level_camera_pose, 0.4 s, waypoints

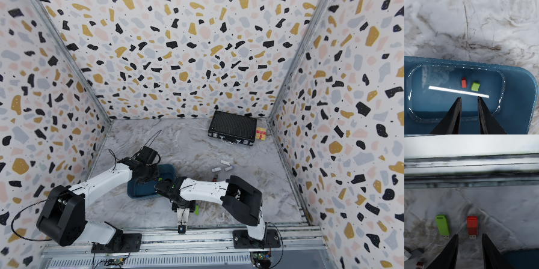R -66 839 226, 5 100 -2, -100 5 2, 33. L -240 806 382, 6 94 33, 94 -17 30, 27. Camera 880, 1 78 63, 100 -1 0
R484710307505600498400505502033 L440702346506594533594483530027

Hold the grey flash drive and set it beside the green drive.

R490700311508600501429504571034 L441686345560577522577437511027
